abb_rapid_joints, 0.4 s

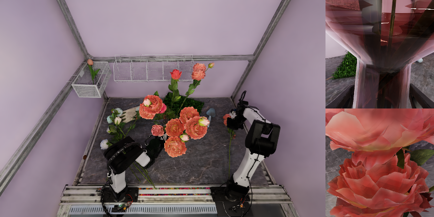R joints -18 116 89 -57 -6 -6, 395 -415 46, 13 7 -99, -22 -97 -9, 2. L joints -46 105 27 76 -15 0, 336 25 122, 86 -50 -5, -50 -86 -1, 80. Camera -121 60 878, 65 0 -76, 0 -100 -1
T_ROB_R: MoveAbsJ [-17.8,116.4,89.3,-56.8,-5.8,-5.6], vmax, fine, tool0;
T_ROB_R: g_MoveTo 2.1;
T_ROB_L: MoveAbsJ [-45.7,105.5,26.7,76.4,-15.0,0.1], vmax, fine, tool0;
T_ROB_L: g_MoveTo 80.1;

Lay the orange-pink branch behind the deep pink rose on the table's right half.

T_ROB_R: MoveAbsJ [-18.0,117.9,90.3,-57.2,-5.1,-6.5], vmax, fine, tool0;
T_ROB_R: g_MoveTo 0.0;
T_ROB_L: g_MoveTo 39.0;
